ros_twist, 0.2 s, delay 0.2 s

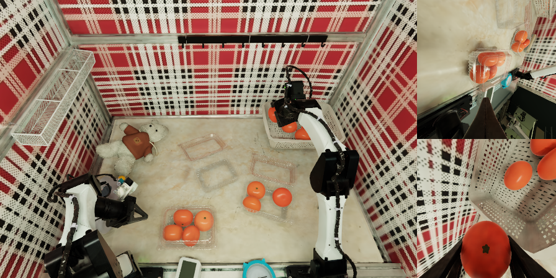R 598 -251 188, 65 6 -76, -70 -34 -63, 64. L 158 267 154, 7 -69 -72, 8 -71 69, 0. Camera -120 55 890, 64 0 -77, -1 -100 0

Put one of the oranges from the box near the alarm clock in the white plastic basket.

right_twist: {linear: {x: 0.059, y: -0.040, z: -0.107}, angular: {x: 0.03, y: 0.00, z: -0.08}}
right_gripper: {position: 0.041}
left_twist: {linear: {x: 0.000, y: 0.000, z: 0.000}, angular: {x: 0.00, y: 0.00, z: 0.00}}
left_gripper: {position: 0.000}
